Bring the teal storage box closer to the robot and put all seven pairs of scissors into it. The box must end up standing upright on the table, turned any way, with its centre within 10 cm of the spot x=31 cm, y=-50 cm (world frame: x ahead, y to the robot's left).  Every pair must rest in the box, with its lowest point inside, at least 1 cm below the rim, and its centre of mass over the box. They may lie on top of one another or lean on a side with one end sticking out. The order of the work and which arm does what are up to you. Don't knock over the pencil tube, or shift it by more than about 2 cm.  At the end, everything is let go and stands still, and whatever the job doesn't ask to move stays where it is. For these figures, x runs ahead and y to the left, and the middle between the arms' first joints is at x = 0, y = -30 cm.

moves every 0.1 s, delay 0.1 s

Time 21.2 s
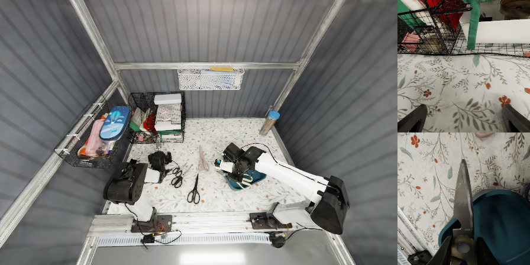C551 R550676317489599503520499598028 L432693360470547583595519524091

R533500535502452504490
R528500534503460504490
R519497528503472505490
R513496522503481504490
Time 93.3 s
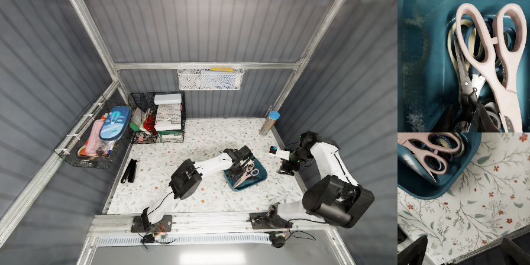C551 R615669326487599510550498586089 L560690326533593514534501406027

L475432501503497496505
L460428501504495494505
L438435502505489493507
L428443507506485491505
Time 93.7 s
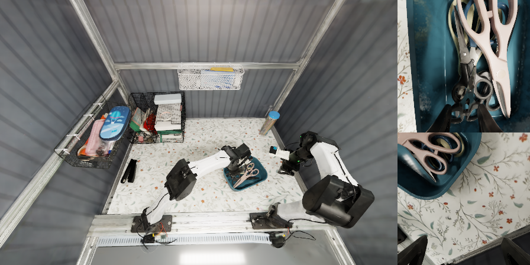C551 R615669326487599510550498586089 L548682323528595512537500407033

L426455508507481491507
L432463510508479490505
L436469511510478489506
L437472511511478489500
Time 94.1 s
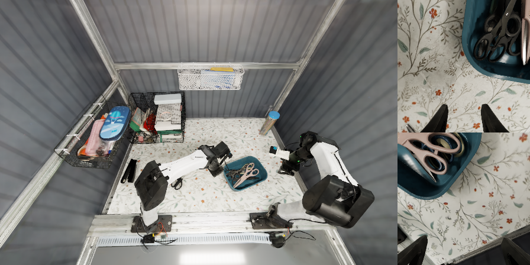C551 R615669326487599510550498586089 L519679321523596516554501416041

L434478512511478489500
L434483513512478489500
L438491512512481490500
L444495512512485490500
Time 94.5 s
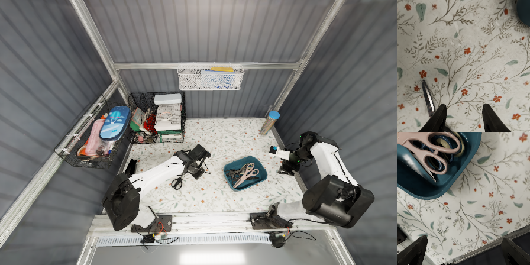C551 R615669326487599510550498586089 L490682320518596523574502432043

L457494514512491490500
L466493515512495491500
L480488515512500491500
L489486514512502492500
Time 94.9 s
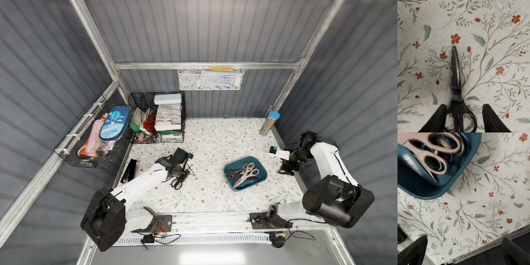C551 R615669326487599510550498586089 L474687320516595526580503440043

L500483514512503492500
L506481513511503492500
L509479514511503493500
L509479514510502493500
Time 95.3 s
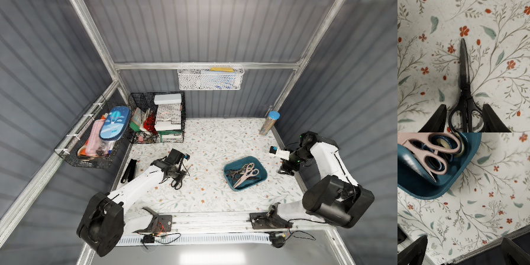C551 R615669326487599510550498586089 L473687320518595527579503439043

L508479514510501493500
L508479513510501493500
L507481512509501494500
L505487509507501496500
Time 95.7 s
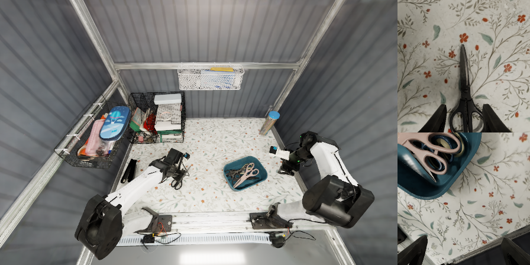C551 R615669326487599510550498586089 L475683322522592533578503438043

L503494506503500498500
L502497503
L501498502
hold
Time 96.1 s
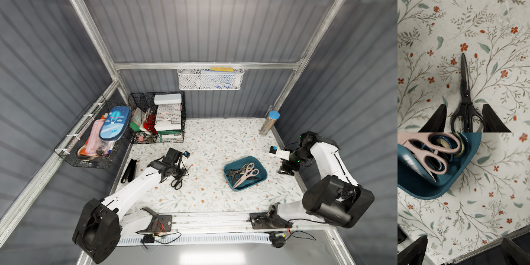C551 R615669326487599510550498586089 L475682323524591535578503438043

hold
hold
hold
hold
L499502499
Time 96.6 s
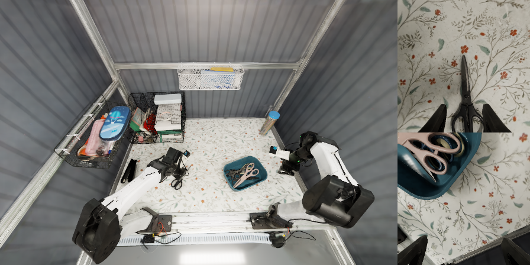C551 R615669326487599510550498586089 L475682323524590535578503438043

L499502499
L498511497499498500500
L498520495
L497529494500496500500
L496535493499495501500
L498532496500496501500
L499527501501497500500
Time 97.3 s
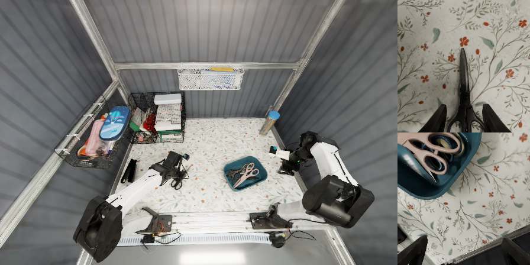C551 R615669326487599510550498586089 L475691321523591534581501441043

L500522502
L499520502
L499517501
L499515500
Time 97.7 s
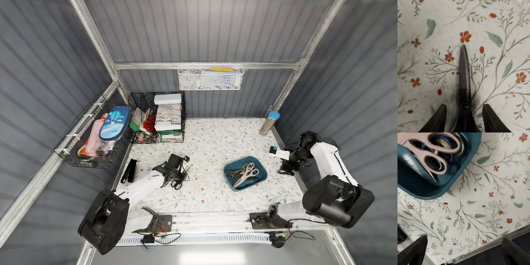C551 R615669326487599510550498586089 L475696322523591535581501441043

L498510499
L497508497
L497507496
L497507495
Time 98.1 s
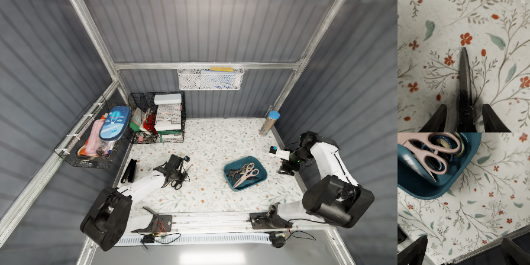C551 R615669326487599510550498586089 L475697323524590536581502442043

L496507495
L496507494
L496506495
L498503498
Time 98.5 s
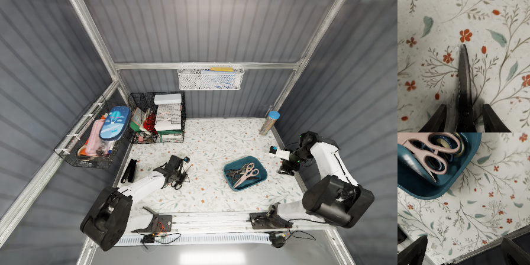C551 R615669326487599510550498586089 L475698322523591535581502442043

hold
hold
hold
hold
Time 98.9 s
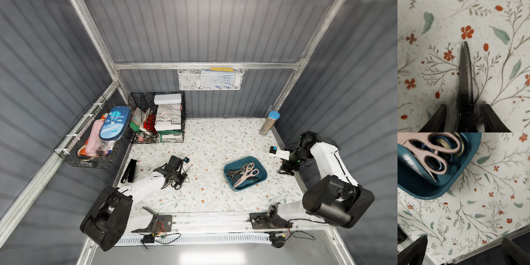C551 R615669326487599510550498586089 L474698322523591536581502442043

hold
L500500499500500500460
L500500499500500500460
L500500499500500500479
L500500499500500500484
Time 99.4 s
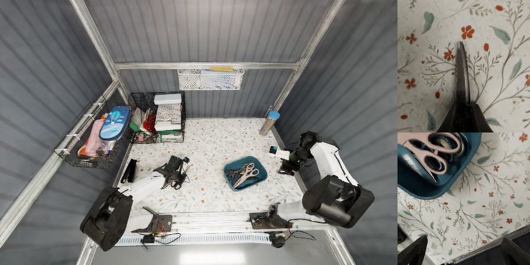C551 R615669326487599510550498586089 L474699322523591536582502442017

L500500499500500500484
L500500499500500500484
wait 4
L500487500
L500474499
L511455499500501500490
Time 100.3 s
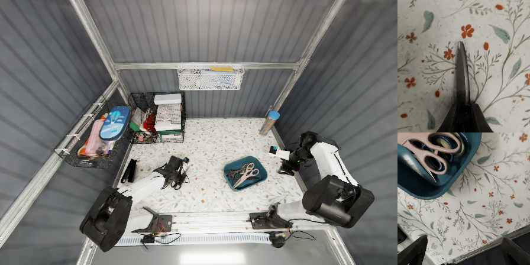C551 R615669326487599510550498586089 L474696321522591535582503442017

L523440502
L544440499500505500490
L556448493498507502490
L565462489495512504490
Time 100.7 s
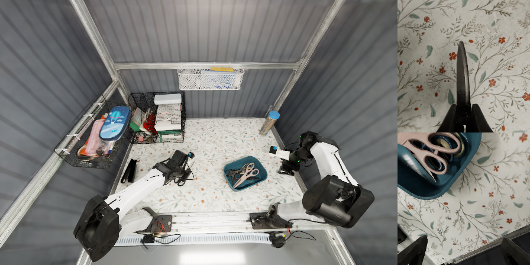C551 R615669326487599510550498586089 L488678321527589537576503436017

L568471489495514505490
L569480491496517505490
L572483491497520504490
L576489492498523502490
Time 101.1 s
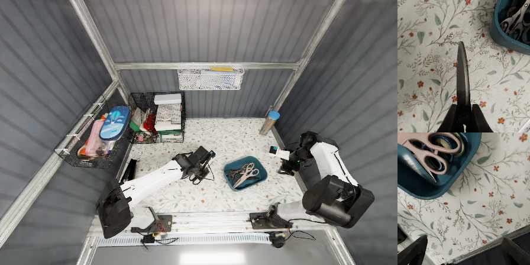C551 R615669326487599510550498586089 L513670317531591528562503422017

L579494493499525501490
L581500492500526500490
L583504490500525499490
L580508490500522499490
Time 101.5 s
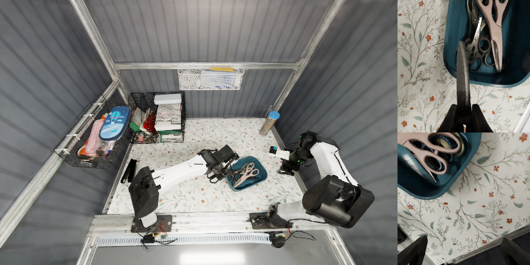C551 R615669326487599510550498586089 L540670316536591520541504409017

L576510490499518499490
L563511492499513499490
L551511494499509500490
L535509495498505501490
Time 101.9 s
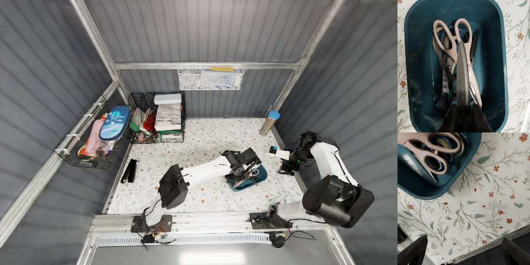C551 R615669326487599510550498586089 L563674313540590515527504404017

L527507496498503501490
L515505497
L507504498
L502504499
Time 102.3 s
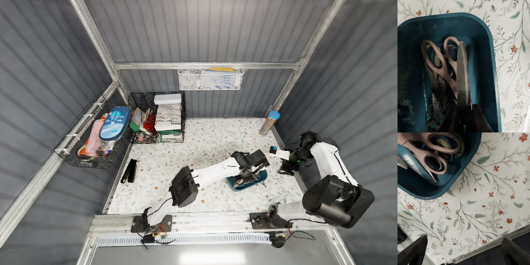C551 R615669326487599510550498586089 L569675312540591514525504403017

L502503500
L503503500
L503503500
L503502500
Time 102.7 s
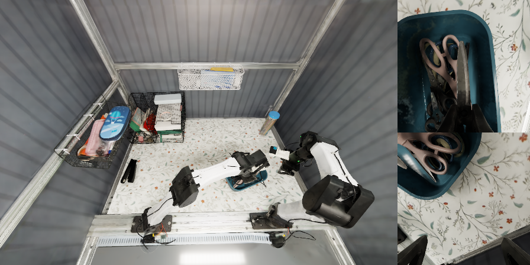C551 R615669326487599510550498586089 L569675312539591514525504403017

L502502500
hold
hold
hold
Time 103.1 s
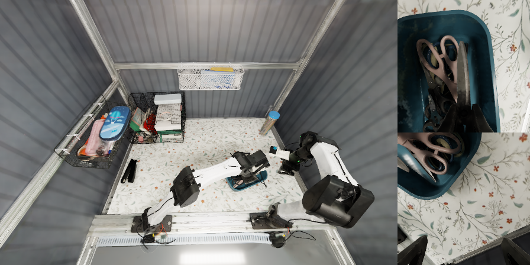C551 R615669326487599510550498586089 L569676312539591513524503403017

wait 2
L501509500
L501518501
L501529501
L500536501
L501532501
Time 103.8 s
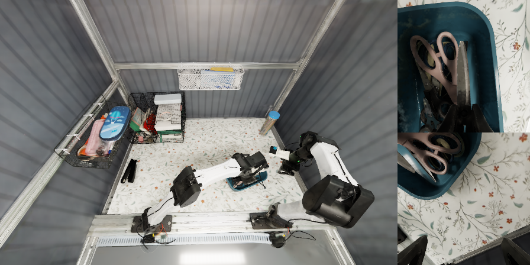C551 R615669326487599510550498586089 L568684311537592512524502403017

L504527502502500497490
L505520502502500497490
L505517502502500497490
L505509503
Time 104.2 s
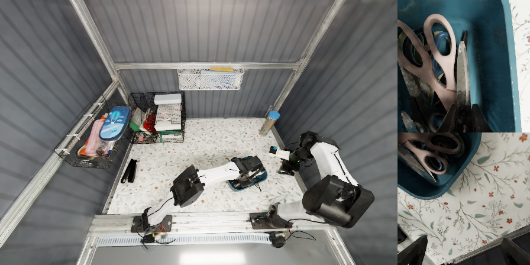C551 R615669326487599510550498586089 L569690311538592512524503403017

L503507503
L501506501501500499518
L499507500500500500518
L498507500500500501516
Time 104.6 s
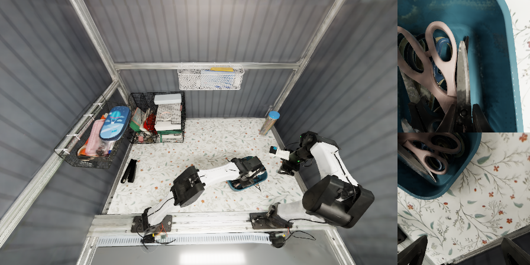C551 R615669326487599510550498586089 L570689312541590513524503403033

L497508500
L498507499
L498506499
L499503500
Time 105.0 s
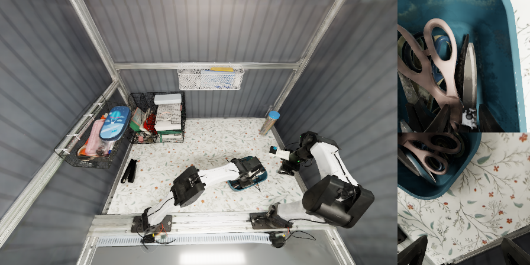C551 R615669326487599510550498586089 L570691312540591513524503403034

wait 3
L499490500
L499478500
L492462500500500500506
L486447501501499500506
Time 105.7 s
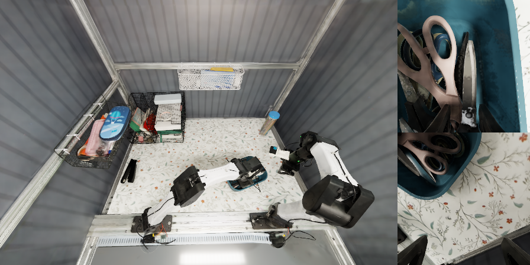C551 R615669326487599510550498586089 L569689311539591512524503403037

L463445499500496501522
L443438500500494500519
L425440502501490499530
L419449505501487499521
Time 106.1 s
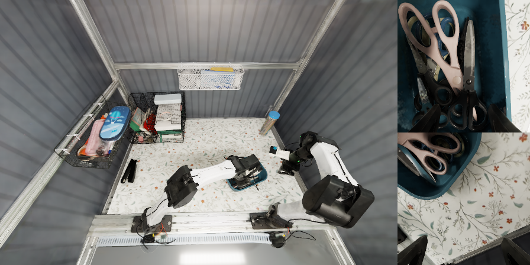C551 R615669326487599510550498586089 L555679310535593511527502404067

L419464504501485501523
L421474502501485502513
L425481501501487502507
L428482501501489501500
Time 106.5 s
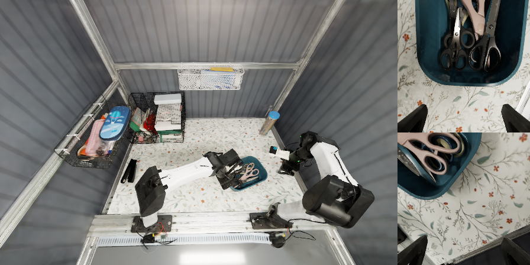C551 R615669326487599510550498586089 L527673310529594515542501409090

L439482502502492500500
L448484501502494499500
L461487500502497499500
L469489499
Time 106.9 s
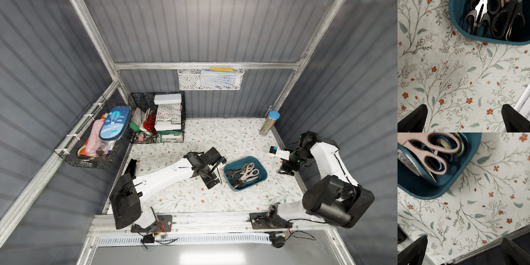C551 R615669326487599510550498586089 L512671311528594518549502413090

L482489499
L489490498
L494490497
L494490497
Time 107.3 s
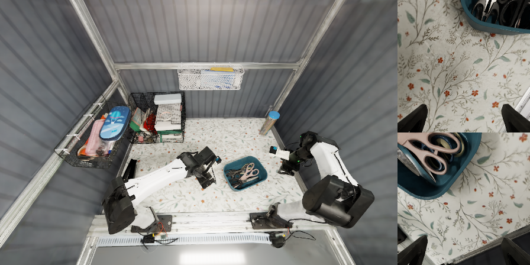C551 R615669326487599510550498586089 L509671311527595518549502413090

L495489498
L495489498
L496490498
L497494499
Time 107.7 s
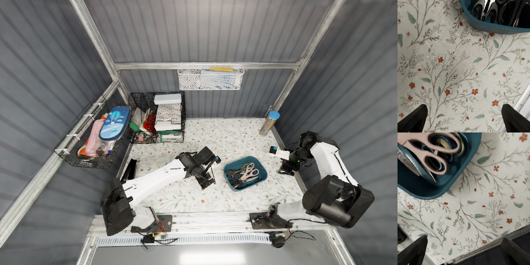C551 R615669326487599510550498586089 L508669311529594519549503413090

L498498499
hold
hold
hold
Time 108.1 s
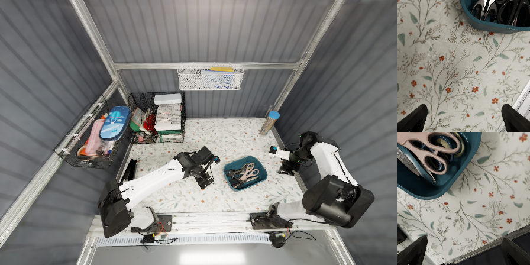C551 R615669326487599510550498586089 L507668310528594519548503413090

hold
hold
hold
hold
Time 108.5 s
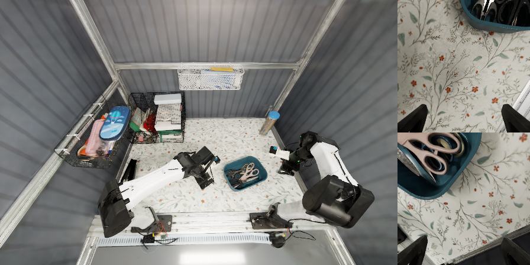C551 R615669326487599510550498586089 L508668310528594519548503413090

hold
hold
hold
hold
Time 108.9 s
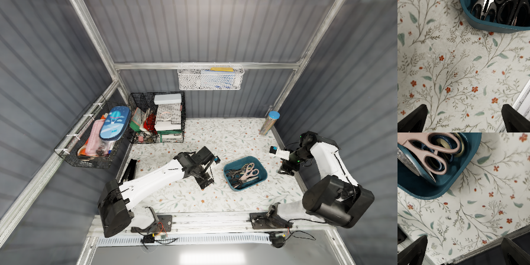C551 R615669326487599510550498586089 L508668310528594519548503412090

hold
hold
hold
hold
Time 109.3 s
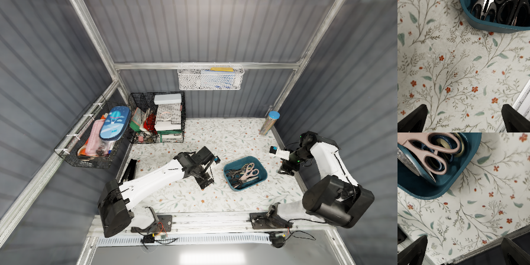C551 R615669326487599510550498586089 L508668310528594519548503412090

done
